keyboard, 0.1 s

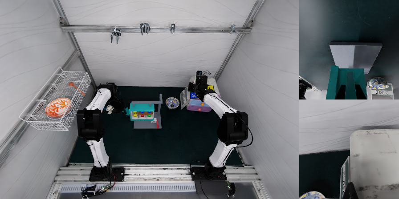R 340 629 678, 10 50 86, 99 3 -13, 0. L -167 721 487, 42 91 -1, -1 2 100, 10. Camera 865, 1 76 64, 100 -1 0

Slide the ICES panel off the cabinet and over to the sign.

R> a6 f2 s5 i1 e2 j2 L> x10
